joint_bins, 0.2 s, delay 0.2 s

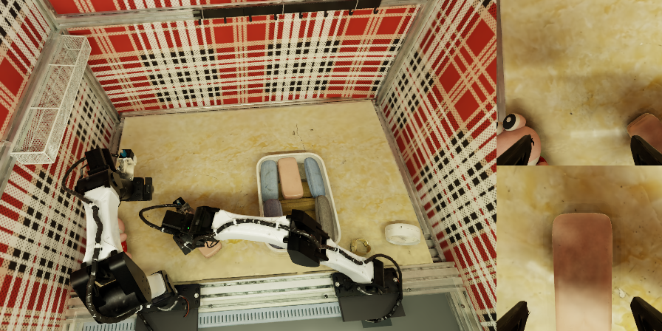R joints 74 140 128 -61 15 37, 183 207 75, 31 20 -93, 56 -83 1, 91. L joints 20 77 65 -55 9 20, 299 383 172, 41 -3 -91, -5 -100 1, 89. Camera -115 46 977, 51 -2 -86, -7 -100 -2

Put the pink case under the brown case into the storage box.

128 128 116 141 127 130 255 128 128 128 128 128 128 245
